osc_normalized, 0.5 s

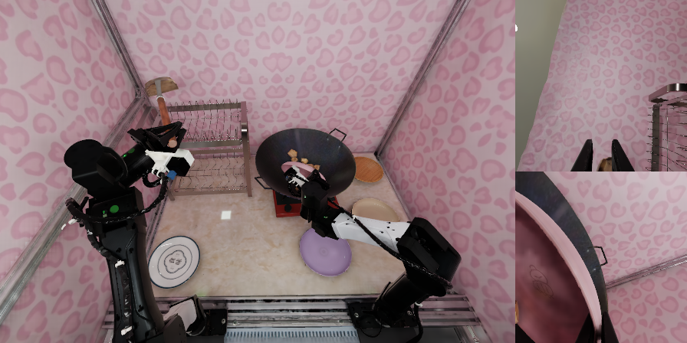R 421 -133 255, 95 -31 -8, -8 -47 88, 6. L 315 261 564, 75 -65 13, 3 -17 -99, 18. Camera -96 80 871, 66 0 -75, -3 -100 -3

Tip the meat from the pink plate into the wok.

[-0.010, 0.002, 0.050, -0.013, -0.007, 0.009, 1.00, 0.000, 0.000, 0.000, 0.000, 0.000, 0.000, 1.00]
